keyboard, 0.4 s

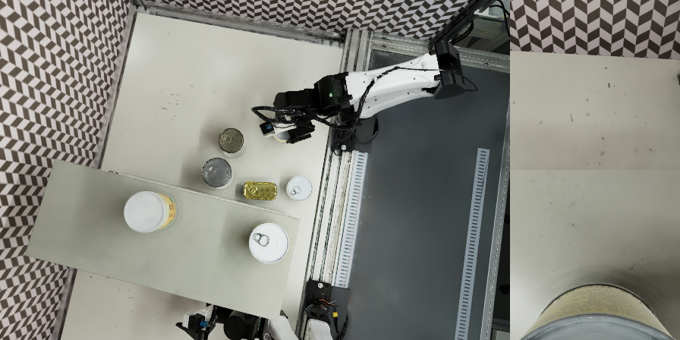R 80 954 217, -36 92 -16, -40 0 92, 74. L -202 918 -280, -98 16 9, 10 0 100, 95. Camera 1038, -1 100 10, 100 1 0

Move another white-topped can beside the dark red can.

R> a39 f6 w29 e10 x41
